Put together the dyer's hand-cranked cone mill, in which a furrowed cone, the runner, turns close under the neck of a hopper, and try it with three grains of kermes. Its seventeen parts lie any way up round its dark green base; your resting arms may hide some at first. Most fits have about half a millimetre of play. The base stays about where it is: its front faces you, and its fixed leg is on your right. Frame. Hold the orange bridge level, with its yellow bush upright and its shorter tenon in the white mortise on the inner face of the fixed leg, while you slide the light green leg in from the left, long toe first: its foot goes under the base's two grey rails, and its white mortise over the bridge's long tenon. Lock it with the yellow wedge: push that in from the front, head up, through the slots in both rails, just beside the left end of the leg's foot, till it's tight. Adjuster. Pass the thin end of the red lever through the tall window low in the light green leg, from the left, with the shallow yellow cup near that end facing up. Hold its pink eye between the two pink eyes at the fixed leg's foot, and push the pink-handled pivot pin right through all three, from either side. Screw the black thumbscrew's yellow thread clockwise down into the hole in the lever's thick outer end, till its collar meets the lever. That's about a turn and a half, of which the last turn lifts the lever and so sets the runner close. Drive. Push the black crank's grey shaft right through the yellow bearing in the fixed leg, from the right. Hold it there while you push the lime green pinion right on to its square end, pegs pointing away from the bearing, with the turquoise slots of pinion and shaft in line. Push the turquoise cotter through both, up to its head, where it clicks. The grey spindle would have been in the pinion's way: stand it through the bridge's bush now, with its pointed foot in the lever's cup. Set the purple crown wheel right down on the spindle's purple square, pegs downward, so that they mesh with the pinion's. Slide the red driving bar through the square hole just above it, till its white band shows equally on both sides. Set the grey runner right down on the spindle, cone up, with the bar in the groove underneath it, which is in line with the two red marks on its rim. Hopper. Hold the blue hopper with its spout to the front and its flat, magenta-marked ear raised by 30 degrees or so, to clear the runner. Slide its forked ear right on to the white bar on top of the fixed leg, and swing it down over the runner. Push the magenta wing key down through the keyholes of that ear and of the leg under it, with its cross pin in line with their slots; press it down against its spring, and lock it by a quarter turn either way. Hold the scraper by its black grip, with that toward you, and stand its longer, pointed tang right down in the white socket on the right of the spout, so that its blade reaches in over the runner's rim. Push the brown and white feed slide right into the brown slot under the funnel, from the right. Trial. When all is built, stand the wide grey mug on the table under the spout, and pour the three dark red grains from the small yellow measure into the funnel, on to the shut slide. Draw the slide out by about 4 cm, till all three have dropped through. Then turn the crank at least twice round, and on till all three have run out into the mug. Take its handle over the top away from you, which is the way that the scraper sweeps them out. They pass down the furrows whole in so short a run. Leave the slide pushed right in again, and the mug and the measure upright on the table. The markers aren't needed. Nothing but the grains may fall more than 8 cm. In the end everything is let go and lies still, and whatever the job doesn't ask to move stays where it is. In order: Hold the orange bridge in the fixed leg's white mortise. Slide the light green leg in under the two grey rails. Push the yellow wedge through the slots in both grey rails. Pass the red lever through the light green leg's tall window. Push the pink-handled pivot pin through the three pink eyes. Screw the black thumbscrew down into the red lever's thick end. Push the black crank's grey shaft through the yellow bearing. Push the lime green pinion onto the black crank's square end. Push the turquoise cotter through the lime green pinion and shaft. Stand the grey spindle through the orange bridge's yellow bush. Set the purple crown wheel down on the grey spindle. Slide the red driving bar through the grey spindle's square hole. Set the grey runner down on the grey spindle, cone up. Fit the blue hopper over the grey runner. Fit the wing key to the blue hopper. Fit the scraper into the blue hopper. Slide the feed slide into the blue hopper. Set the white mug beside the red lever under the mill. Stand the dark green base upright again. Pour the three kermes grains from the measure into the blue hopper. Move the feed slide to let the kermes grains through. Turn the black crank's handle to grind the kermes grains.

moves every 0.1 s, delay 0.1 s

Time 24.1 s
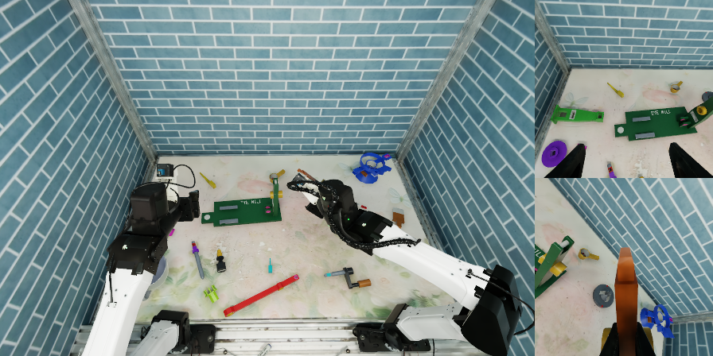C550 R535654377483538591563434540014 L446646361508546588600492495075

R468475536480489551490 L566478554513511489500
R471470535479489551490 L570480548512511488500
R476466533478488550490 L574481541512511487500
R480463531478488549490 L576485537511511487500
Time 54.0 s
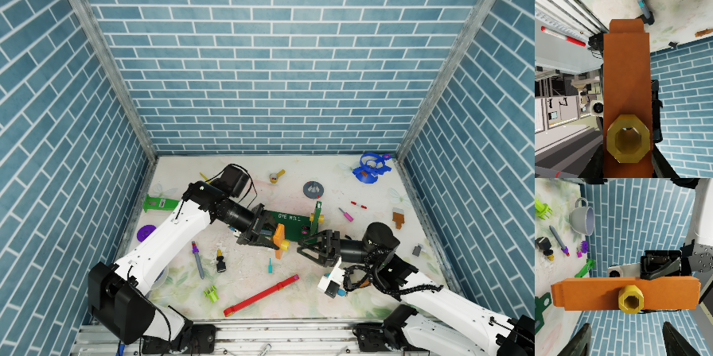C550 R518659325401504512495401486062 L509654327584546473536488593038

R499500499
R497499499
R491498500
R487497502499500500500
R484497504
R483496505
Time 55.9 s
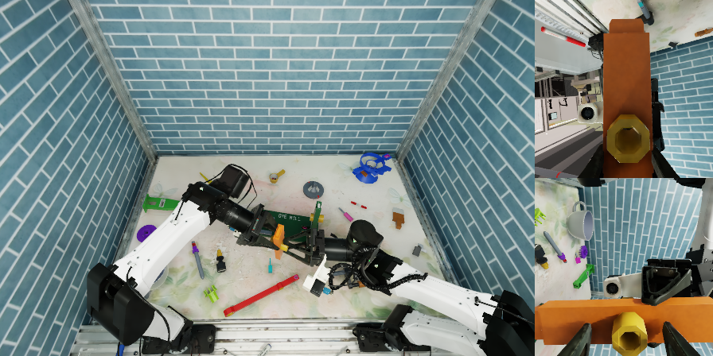C550 R509659325401505510494401488062 L509654326585546474536488593038

hold
hold
R500500500500500500460
R500500500500500500460
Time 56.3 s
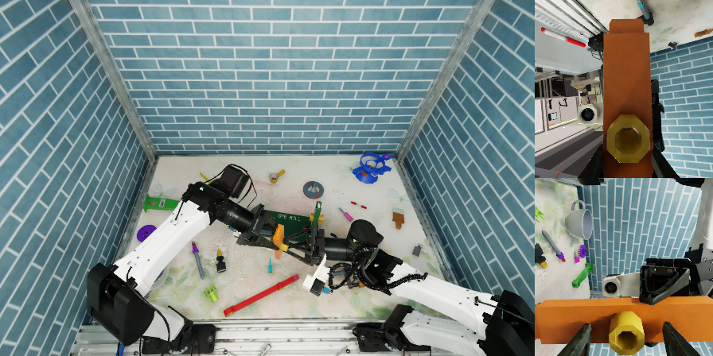C550 R509658325401504510494401488053 L509654326584547474536488593038

R500500500500500500468
R500500500500500500486
R500500500500500500487
R500500500500500500487
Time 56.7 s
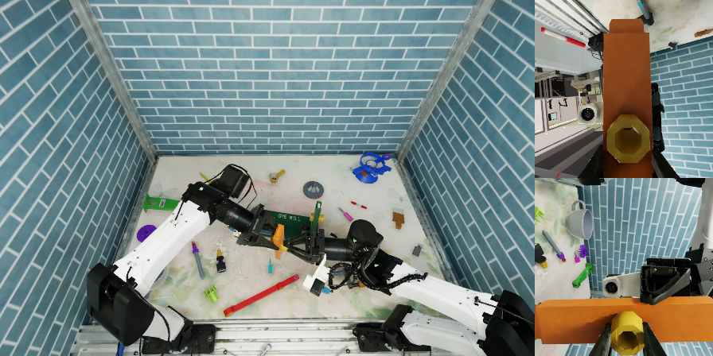C550 R509659325401505510494401488026 L509654326584547474536488593038

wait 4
L499500500500500500529
L499500500500500500529
L499500500500500500521
R501497500
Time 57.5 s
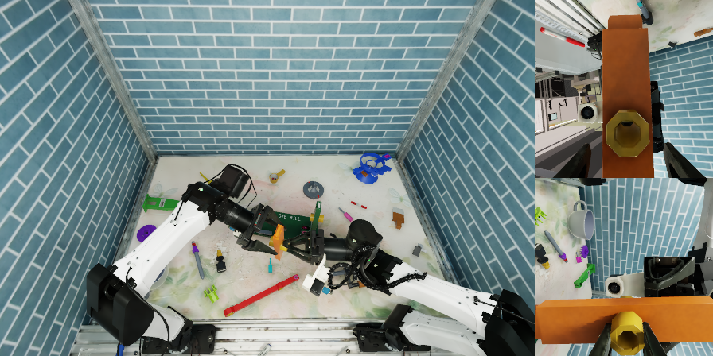C550 R509659325401506510493401489026 L509654326585547474536487593065

R501497500
R501496499
R501497499
R501497499
R501497499 L496499502
R500497499 L492498504
R500497499 L488494505
R500497499 L486491506
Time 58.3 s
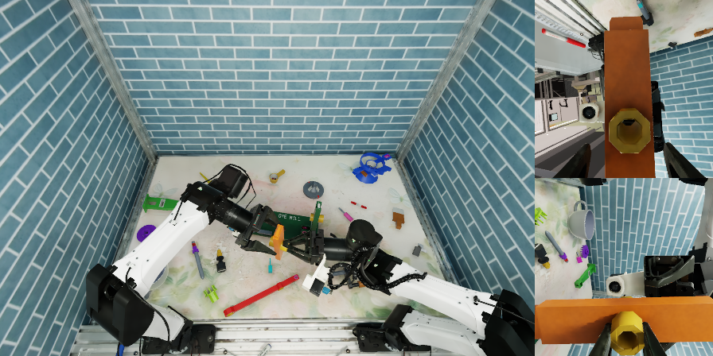C550 R509659325401506510493401489026 L508654327584547474536487592065

R501497500 L487492505
R500497500 L489495502
R500498500 L491496501
L494497501
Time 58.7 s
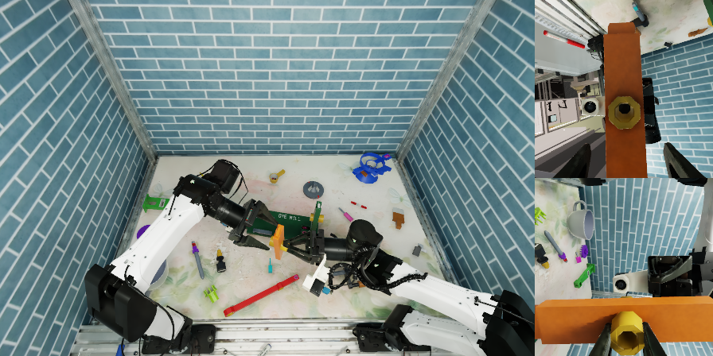C550 R509659325401505510494401488026 L504651328585547475535485592065

L494496502
L494496502
L493495503
L495497502
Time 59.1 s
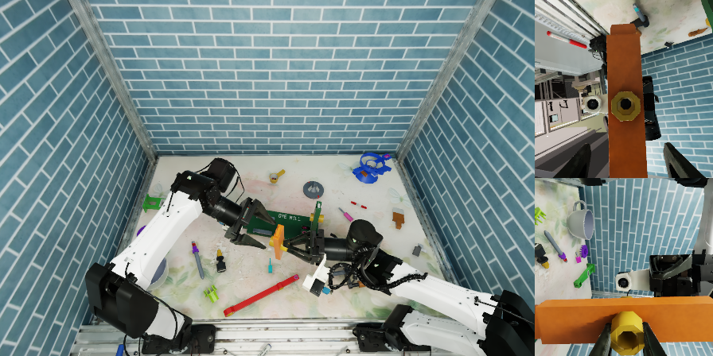C550 R509659325401505510494401488026 L502650329585547475536485592065

L497498501
hold
hold
L500499502
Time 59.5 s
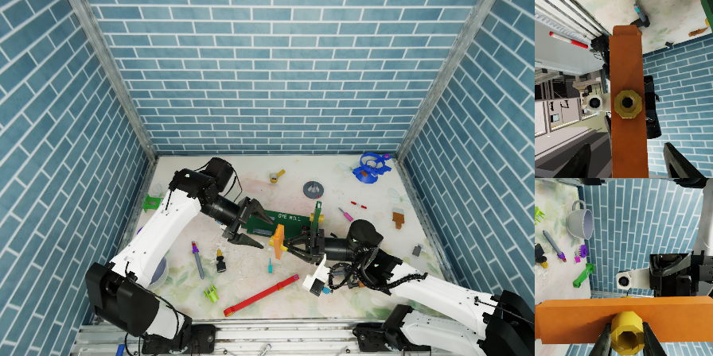C550 R509659325401505510494401488026 L501650329584547474536485592065

L501499503
L501500502
hold
hold
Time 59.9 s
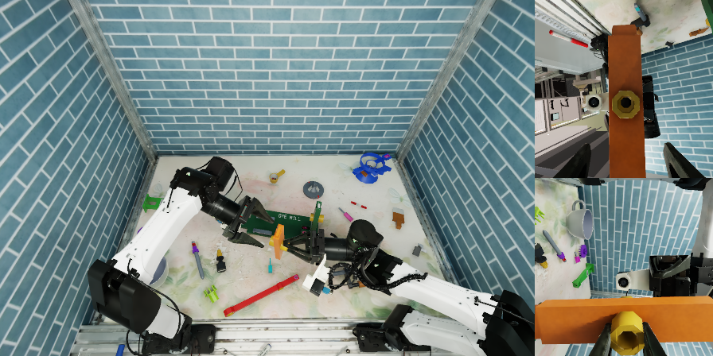C550 R509659325401505510494401488026 L501649329584547474536486592065

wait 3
L496502501504499501500
L493503501508499502500
L485505504517499504500
L478508505526500505500
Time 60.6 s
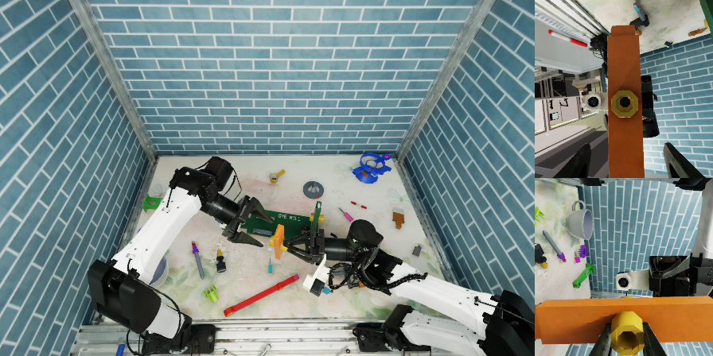C550 R509659325401505510494401488026 L500649330585547475536485592065

R499502503496501499490 L468511507536500509500
R497505505492502498490 L463514510543500511500
R493506513482505496490 L459515512547501515500
R489508522473508494490 L457516515549501518500
